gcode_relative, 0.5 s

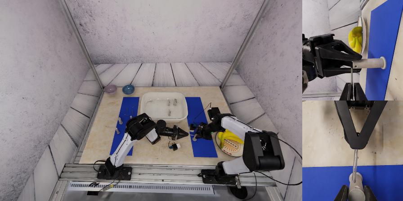R 229 -208 63, 3 48 -88, 100 -4 1, 19. L 232 -137 71, -10 -99 -2, 0 2 -100, 3. Camera -157 50 862, 65 6 -76, 4 -100 -4

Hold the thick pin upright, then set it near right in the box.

T1 G91 G1 X0.0 Y0.0 Z0.0 A0.0 B0.0 C0.0 S8.2
T2 G91 G1 X-0.1 Y-1.2 Z0.6 A0.0 B0.0 C0.0 S0.0
